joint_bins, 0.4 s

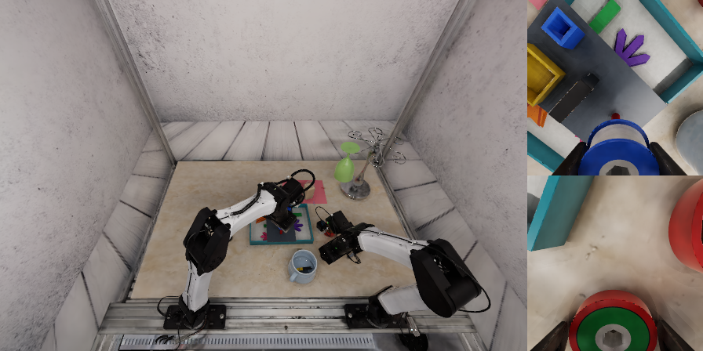R joints 25 81 36 -33 -1 -5, 222 -196 14, 18 10 -98, 50 -86 0, 75. L joints -46 112 94 -58 1 -2, 299 -3 109, 16 -16 -97, -69 -72 0, 49. Camera -144 76 886, 67 0 -74, 0 -100 0

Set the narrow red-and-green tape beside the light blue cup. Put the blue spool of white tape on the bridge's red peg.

127 112 141 98 128 127 203 128 128 128 129 128 128 18
